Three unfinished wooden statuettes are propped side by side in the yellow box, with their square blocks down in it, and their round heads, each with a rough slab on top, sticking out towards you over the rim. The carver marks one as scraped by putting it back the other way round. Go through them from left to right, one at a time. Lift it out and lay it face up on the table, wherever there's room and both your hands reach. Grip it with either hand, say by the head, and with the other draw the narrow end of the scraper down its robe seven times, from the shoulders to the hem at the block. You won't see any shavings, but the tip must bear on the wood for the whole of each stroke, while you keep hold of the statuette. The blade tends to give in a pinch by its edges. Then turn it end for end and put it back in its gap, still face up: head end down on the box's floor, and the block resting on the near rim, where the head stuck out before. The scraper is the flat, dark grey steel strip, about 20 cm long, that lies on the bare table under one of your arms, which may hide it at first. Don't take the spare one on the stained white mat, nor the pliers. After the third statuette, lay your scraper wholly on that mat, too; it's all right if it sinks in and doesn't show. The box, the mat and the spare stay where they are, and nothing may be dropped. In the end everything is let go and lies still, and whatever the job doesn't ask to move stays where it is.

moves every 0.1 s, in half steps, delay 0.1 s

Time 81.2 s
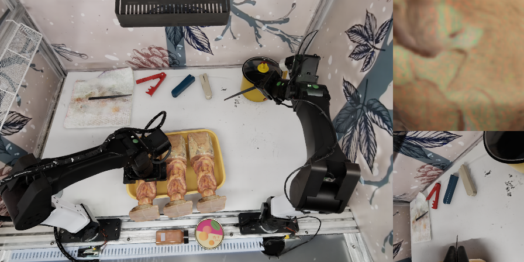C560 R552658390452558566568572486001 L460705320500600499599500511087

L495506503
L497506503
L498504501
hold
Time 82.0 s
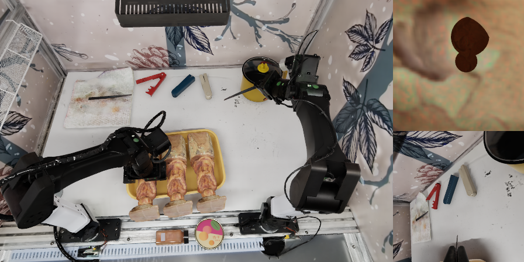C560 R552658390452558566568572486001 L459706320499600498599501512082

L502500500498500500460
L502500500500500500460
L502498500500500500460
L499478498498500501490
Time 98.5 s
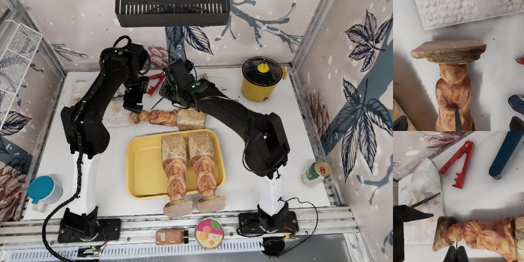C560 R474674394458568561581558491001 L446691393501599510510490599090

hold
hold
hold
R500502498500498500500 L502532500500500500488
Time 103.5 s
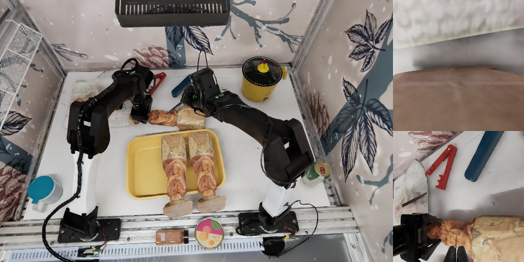C560 R492681392455565561579561495001 L446717394500600508508492599053

R560506482492498492500
R539480485492500492500
R519456488492504492500
R481456495494504492500
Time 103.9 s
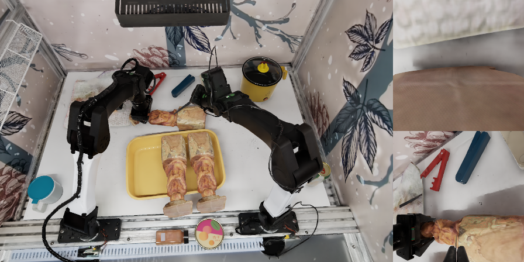C560 R499679392455566560580560493001 L446717394500600508508492599053

R450456504499504496500
R435474507
R422506506495504497500
R422524508493506494500
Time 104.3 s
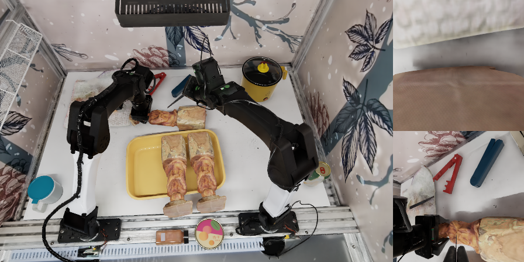C560 R491670393455564562580560495001 L446717394500600508508492599053

R420524509495506497500
R423522510499504498500
R432522510500502500500
R448532510
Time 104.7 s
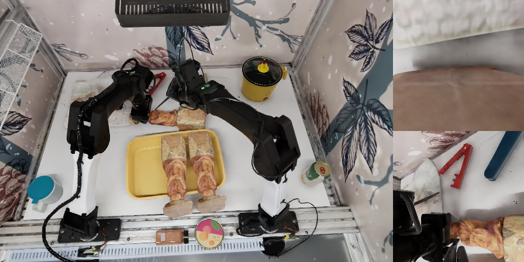C560 R478673393455566560580559495001 L446717394500600508508492599053

R458538512502502500500
R481542510
R500542508
R518536500500502500500
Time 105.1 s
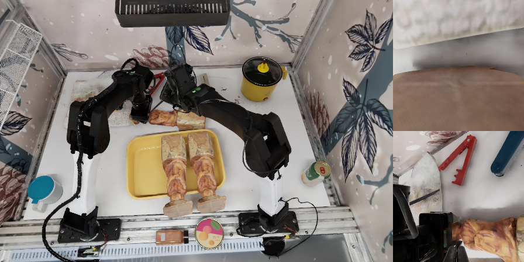C560 R473679393455566560581559495001 L446717394500600508508492599053

R529518501500500498500
R544506496
R561502494
R572500493498500493499
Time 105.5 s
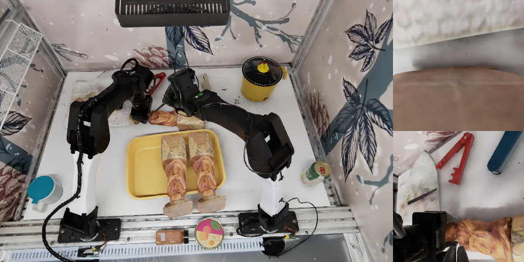C560 R476682393454565560579561496001 L446717394500600508508492599053

R574500493498500493499
R570502492498498493499
R568504490497496495499
R566508489498496493499
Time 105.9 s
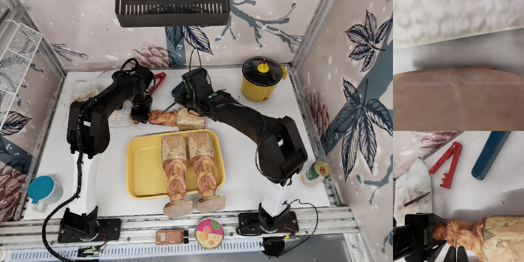C560 R486680393454565561579561495001 L446717394500600508508492599053

R566512489496496493499
R561508486494498492499
R560506482492498492499
R539480483491500494499
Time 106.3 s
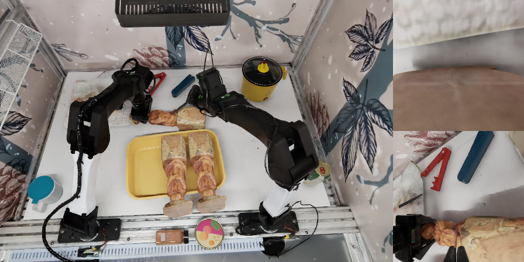C560 R496680392455565561580560494001 L446717394500600508508492599053

R522462487492504492499
R509464490492504492499
R488466497497502495499
R475478500
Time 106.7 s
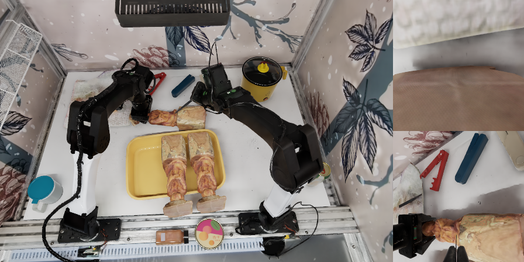C560 R500675392457567560581559492001 L446717394500600508508492599053

R465486500
R463492501499500498500
R470500503
R476504505
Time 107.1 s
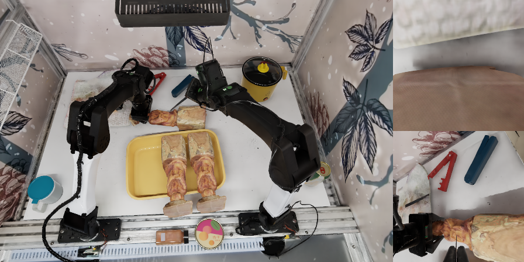C560 R495672391456566561580559494001 L446717394500600508508492599053

R478502505499502498500
R478500505
R478500505
R478498507
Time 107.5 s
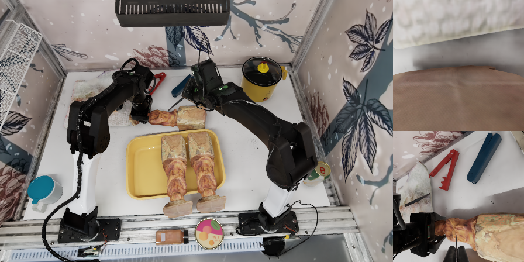C560 R492672392456566561581559494001 L446717394500600508508492599053

R482498506
R489502503
R493504502
R495506503
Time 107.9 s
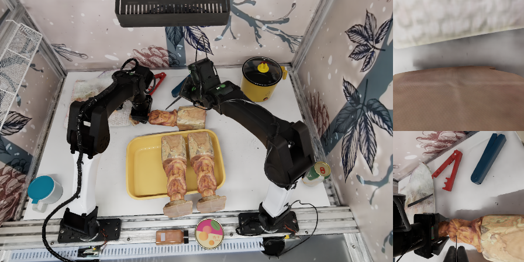C560 R490671392456566561581559494001 L446717394500600508508492599053

R495506503
R495506503
R495504503
R496502499
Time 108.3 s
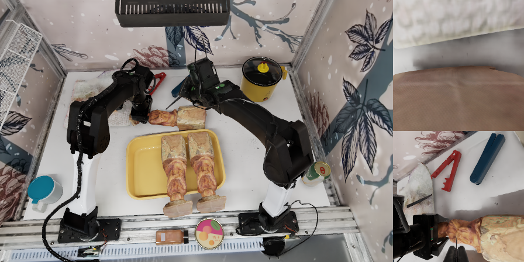C560 R490671392457567561581558493001 L446717394500600508508492599053

hold
hold
hold
hold
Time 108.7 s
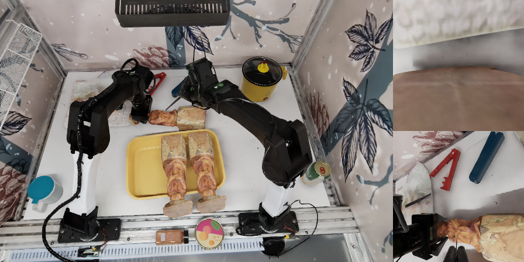C560 R490672392457567560581558493001 L446717394500600508508492599053

hold
R470506505
R443514507
R445516505
R439520506501502502500
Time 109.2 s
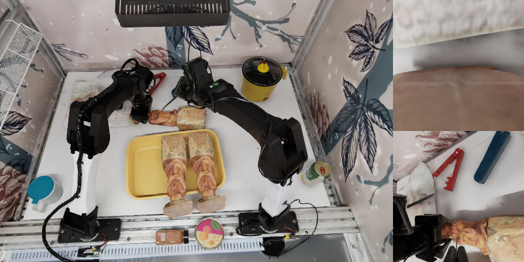C560 R484672393457567560581558493001 L446717394500600508508492599053

R437514514503504503500
R446502518505506505500
R455512514505502505500
R473524510505502505500
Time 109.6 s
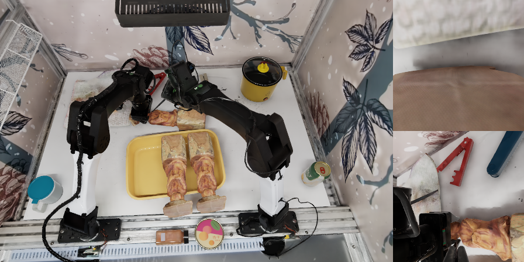C560 R474676393457568559581558493001 L446717394500600508508492599053

R493532511505500503500
R507544504
R525542498
R536524496500498500500
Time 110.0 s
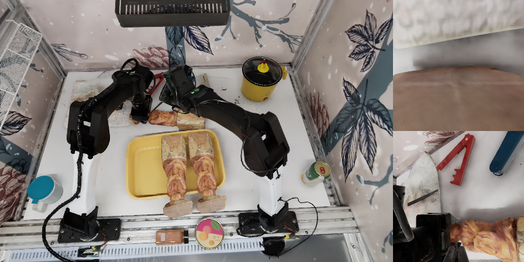C560 R473681394456566560581559494001 L446717394500600508508492599053

R551506494
R566504491499496496499
R579500490498498493499
R581500489499498494500
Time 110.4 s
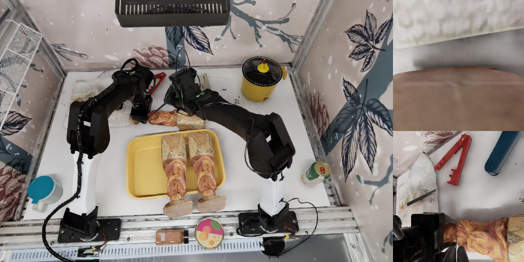C560 R477682393454565561579561494001 L446717394500600508508492599053

R579502488499496494499
R578504486499496496499
R576508485497496495500
R576514483497496495500
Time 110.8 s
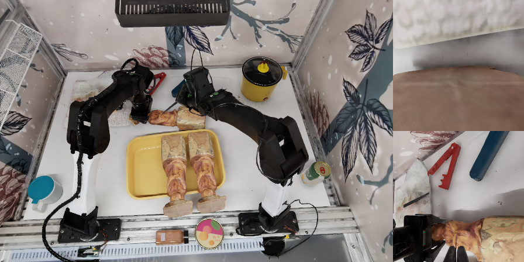C560 R488680393455565561579560494001 L446717394500600508508492599053

R573510481496496493499
R572508476494496492500
R546480480494498492499
R527456484494502492500
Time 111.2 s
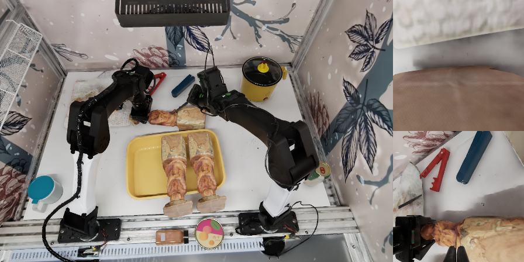C560 R497680393456566561580560493001 L446717394500600508508492599053

R486454490495502495499
R455454499500504498499
R440474502
R430508501
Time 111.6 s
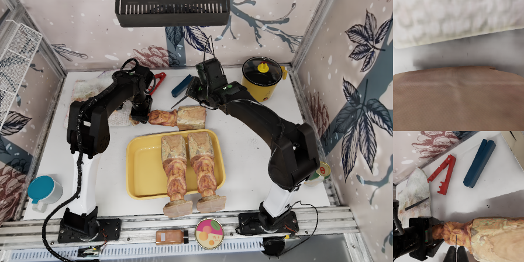C560 R494670393457565562580560493001 L446717394500600508508492599053

R431524504495502497500
R428522507
R431520506500502500500
R434520509504500501500
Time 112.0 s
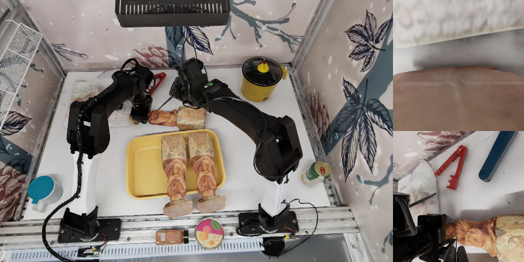C560 R480673393457567560581558493001 L446717394500600508508492599053

R455530508
R466534512505500503500
R489536510505500503500
R509540506
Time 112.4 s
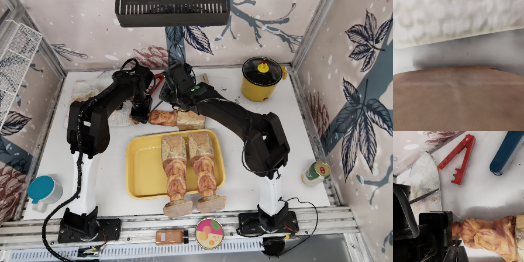C560 R473678393456567560581558494001 L446717394500600508508492599053

R527536500502500500500
R537518499
R551506494499498498499
R568502492
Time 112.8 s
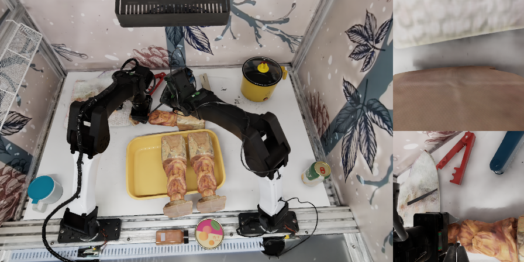C560 R473682393455565561580560495001 L446717394500600508508492599053

R580500493497498495499
R583500489499498496499
R581502487499496496499
R578502486499496496499
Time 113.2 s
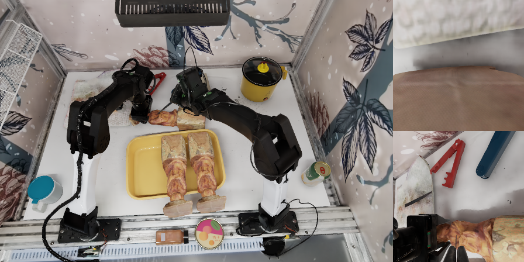C560 R483681393455565561579561494001 L446717394500600508508492599053

R574508485499496494499
R574512485498496493499
R571510480496496493499
R571508478494496492499
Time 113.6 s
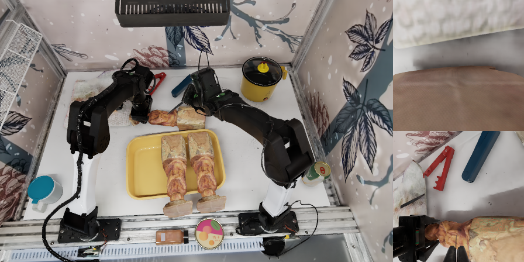C560 R493681393456566561580560493001 L446717394500600508508492599053

R548480481493498494499
R527456482494502492499
R488454491495502495499
R457454500500504498499
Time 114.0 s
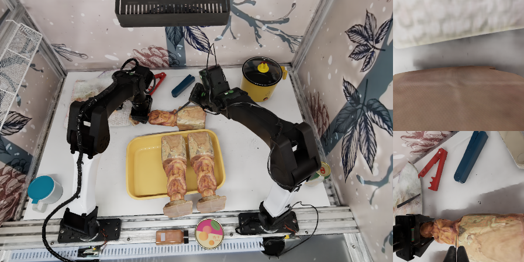C560 R498677392457568560581558491001 L446717394500600508508492599053

R440472502
R428506501497502497499
R429524503495502497499
R428522507
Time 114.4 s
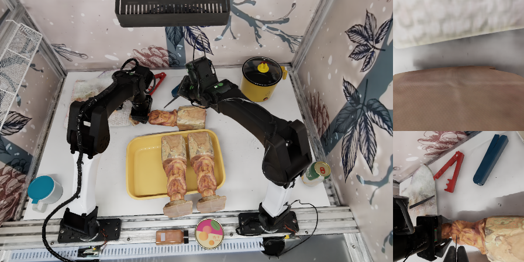C560 R487671393456566561580559493001 L446717393500600508508492599053

R430520508500502500500
R436520509503500503499
R455530508
R467536510
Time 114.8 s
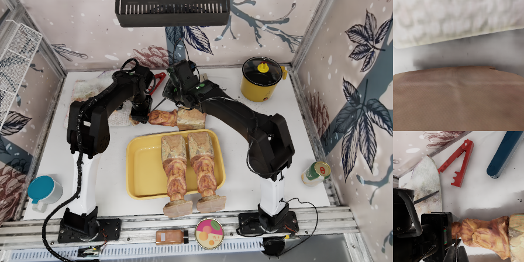C560 R475675393456567560581558494001 L446717393500600508508492599053

R489536510
R507540506503500503500
R525534500
R535518498502498500500
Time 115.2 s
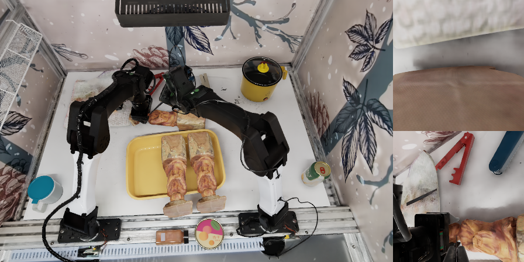C560 R473681393456567560581559494001 L446717393500600508508492599053

R551506494
R568502492
R579500490499498494499
R580500491499498494499
